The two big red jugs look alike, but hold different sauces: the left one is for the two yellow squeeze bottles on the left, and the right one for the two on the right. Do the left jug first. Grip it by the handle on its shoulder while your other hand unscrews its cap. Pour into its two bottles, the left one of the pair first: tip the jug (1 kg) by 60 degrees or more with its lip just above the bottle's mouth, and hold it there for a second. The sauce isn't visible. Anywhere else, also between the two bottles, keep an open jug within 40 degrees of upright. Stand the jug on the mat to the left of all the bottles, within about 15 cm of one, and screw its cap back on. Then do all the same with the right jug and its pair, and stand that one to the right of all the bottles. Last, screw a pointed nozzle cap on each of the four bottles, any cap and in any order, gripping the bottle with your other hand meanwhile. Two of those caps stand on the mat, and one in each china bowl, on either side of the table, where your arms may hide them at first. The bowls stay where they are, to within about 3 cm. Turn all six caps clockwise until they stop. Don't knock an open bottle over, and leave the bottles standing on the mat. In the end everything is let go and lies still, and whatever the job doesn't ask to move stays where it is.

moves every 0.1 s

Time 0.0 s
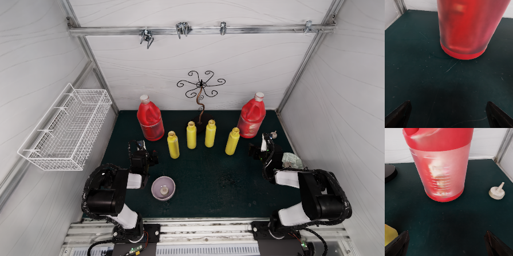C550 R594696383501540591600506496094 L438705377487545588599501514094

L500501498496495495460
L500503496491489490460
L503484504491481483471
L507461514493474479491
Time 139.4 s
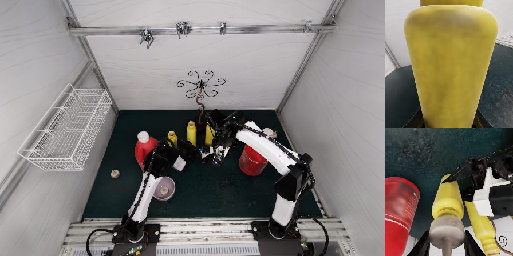C550 R539669360506596527411493544042 L541699369600496497498529404048

R501504503501503503500
R502504502501515507500
R502505502501528510500
R502504501502549517500
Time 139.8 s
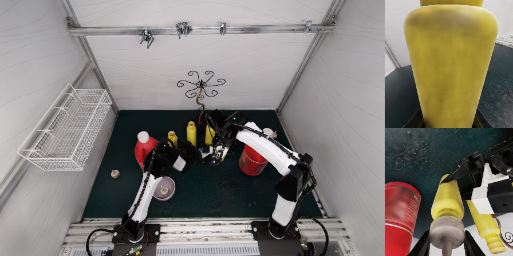C550 R539669360506596528418488556042 L541699369600496497498529404048

R503504500502565521500
R503504500502574524500
R502504500503578525500
R501504499503579526500
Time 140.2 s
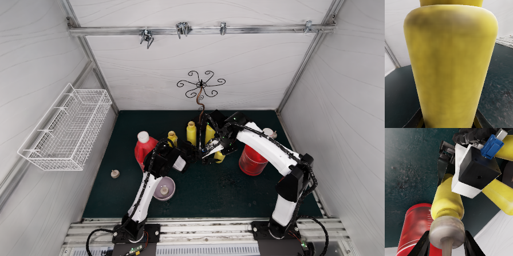C550 R539669360506596528472475593042 L541699369600497497499529404048

R501504499503579526500
R500504499503579526500
R499504499502579526500
R499504499503579526500
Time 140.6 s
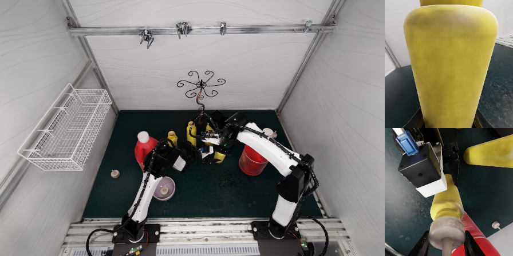C550 R539670360505596527545474586042 L541699369600496497498529404048

R499503499503580526500
R498503500503582526500
R499502501503583527500
R499501502504584527500
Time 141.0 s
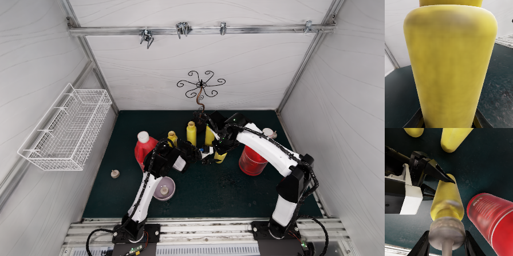C550 R539670359504596526593487533043 L541699368600497496498529404048

R499501502504583526500 L500500502
R499500503504583526500 L500500502
R499500504504584526500 L500500502
R499499504504584526500 L501500502
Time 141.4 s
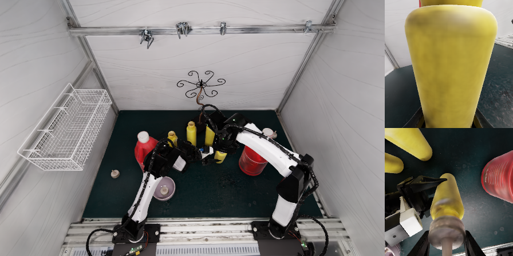C550 R538670358503597526592507462043 L541699368600497496497529404048

R500499505504582525500 L500500502
R500498506504574522500 L500500503
R501498506504565519500 L500500502
R502498506503547514500 L500500503
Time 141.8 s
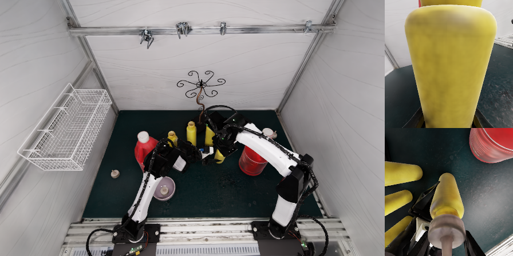C550 R538670358502596527551522416043 L541699368600497496497529404048

R502498506503533509500 L500500503
R502498506502520506500 L500500503
R502498506502515504500 L500500502
R502498505502511503500 L500500503
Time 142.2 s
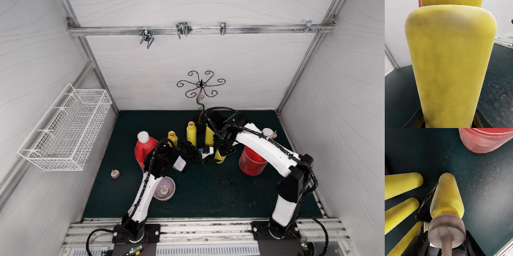C550 R538670359502596527534524409043 L541699368600497496497529404048

R503498505502508502500 L500500503
R503498505502506501500 L500500502
R503499504502504500500
R502499503
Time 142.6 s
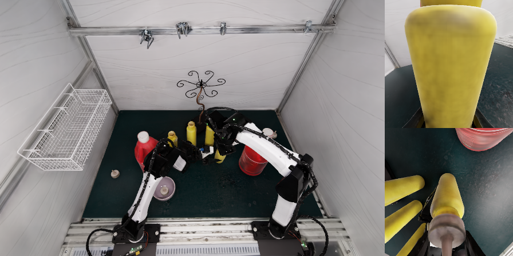C550 R538670359502596528528526407042 L541699369600497497498529404048

R502499502
R502499501
hold
hold
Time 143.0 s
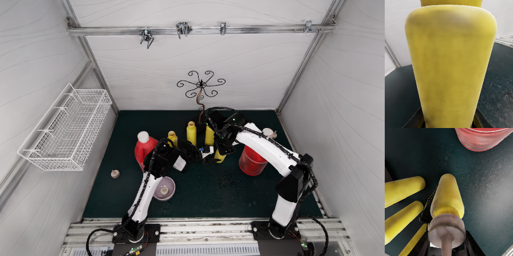C550 R538670360503596528527526407042 L541699369600497498499529404048

R502500499500499499514
R503500498499499499514
R504494494498499498509
R503489489497498498500 L499500498
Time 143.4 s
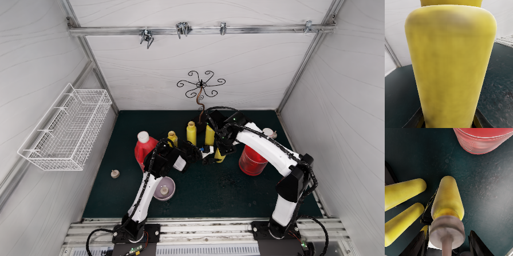C550 R539668360504596529526527407055 L541699369600497498499529404048

R502479489498498498500 L499501498
R501474489499497497500 L499502498
R496472487508489494500 L499493499499501500500
R490474482515481490500 L499484500
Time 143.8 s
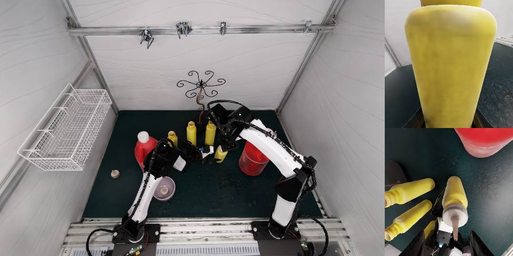C550 R539659359505593536529533410055 L541699369600497498499529404048

R487486476520474486500 L503481504497497500500
R489489475525470486500 L507478509495493499500
R493495477528470485500 L515477519492486498500
R492498479530471485500 L523476526490480496500
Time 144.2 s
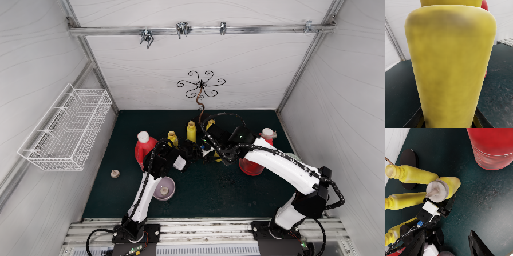C550 R537658348506583556558543431055 L542699374600499508508521402048

R490502478530471485500 L529476531489477496500
R490504476530472485500 L532477532489476495500
R492506476527474487500 L531478532491476494500
R493506476525477489500 L528481532491476494500
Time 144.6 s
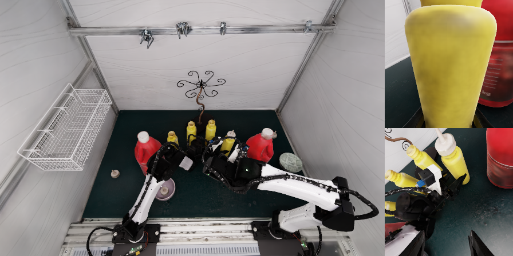C550 R536662338498565576581545463055 L551696382595500530530509405048

R495505482518483492500 L525488525492480494500
R497506486512488494500 L522493520493485495500
R497503494506493497500 L517496512496491495500
R498502497503495498500 L513493506500495495500
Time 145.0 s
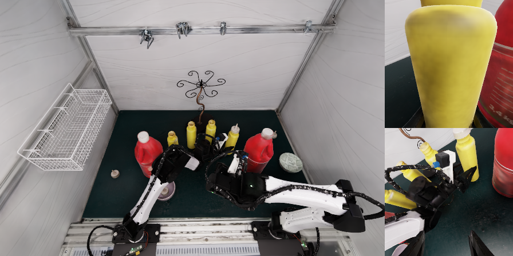C550 R536664334493556582587544477055 L557698387590503544544501410048

R497500498502496499500 L509498502502498495500
R498501497501496499500 L508504499503500495500
R498502497501496498500 L508500497503501495500
R499503497501496498500 L507499495502501496500
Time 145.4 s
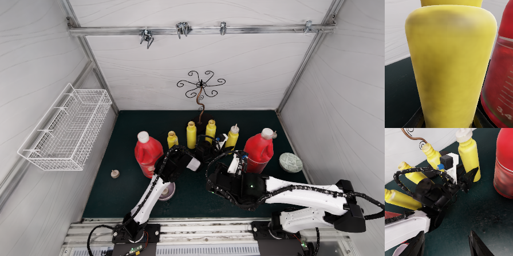C550 R535664334492555583587544479055 L558700389589500546546501411048

R499503497500497499500 L506499494
R499502498 L506499494
L506499494
L506499494
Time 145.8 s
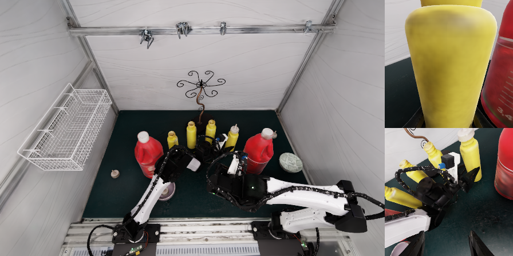C550 R535664333491555583588543481055 L558700389589499546546501411048

L506499494
L505499495
L504499496
L502499498
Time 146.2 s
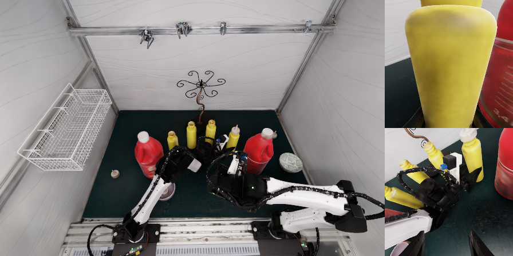C550 R535664333491555583588543481055 L559700388589498546546501411048

hold
hold
hold
R500501500500500500517 L500499500500500500523
R500501500500500500517 L500499500500500500523
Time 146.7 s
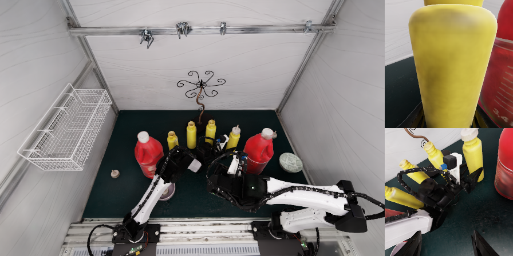C550 R535664333491555583588543481067 L559700388589498546546501411063

R500501500500500500509 L500499500501500500515
L500497501
L499496501
L499497501
L500496501
L500494501
L492493498502500498500
L485491495503500498500
L473495487502501499500
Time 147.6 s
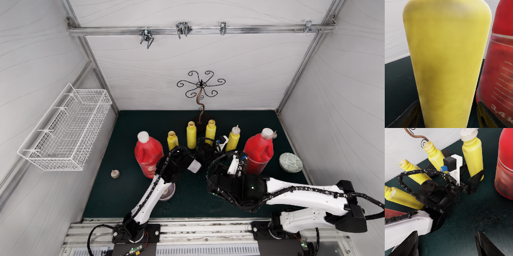C550 R535664333491555583588543481072 L558703386589500545545500411071

L464497481500502501500
L453495476493502507500
L447489473489503512500
L446484468482501517500
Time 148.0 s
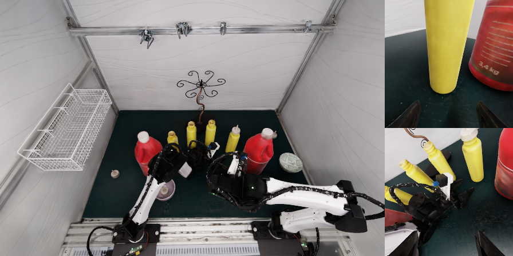C550 R535664333491555583588543481072 L543709377589516543544493411071

L447488465477500522500
R498498500 L446495460473497525500
R496497501501499501500 L442503455471494527500
R488498509504497501500 L436509451471492529500
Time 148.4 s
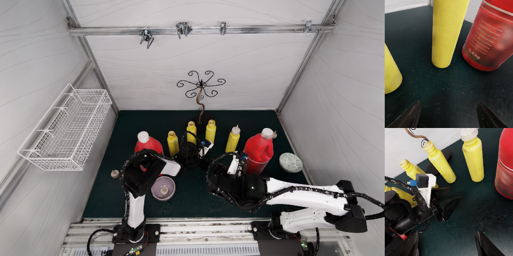C550 R535664333490555583588544481072 L529701367582541539549482415071

R480499517507496502500 L430513449471489530500
R473508530512495499500 L426512448473488531500
R468514542516494497500 L423511446474487532500
R466521548518494494500 L421509444475486533500
